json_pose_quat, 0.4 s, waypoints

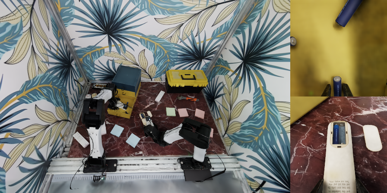R 269 1 14, 75 28 -60, 36 -93 1, 44. L 422 248 24, 8 -12 -99, -93 35 -12, 18. Camera -113 76 901, 60 -6 -80, -3 -100 5
{"right": {"position": [0.269, 0.001, 0.014], "rotation": [0.078, -0.877, -0.168, -0.443], "gripper": 0.044}, "left": {"position": [0.422, 0.248, 0.024], "rotation": [0.000, -0.563, 0.823, -0.074], "gripper": 0.018}}

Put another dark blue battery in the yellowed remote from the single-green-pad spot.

{"right": {"position": [0.269, 0.001, 0.013], "gripper": 0.000}, "left": {"position": [0.421, 0.248, 0.022], "rotation": [0.001, -0.563, 0.823, -0.072], "gripper": 0.017}}
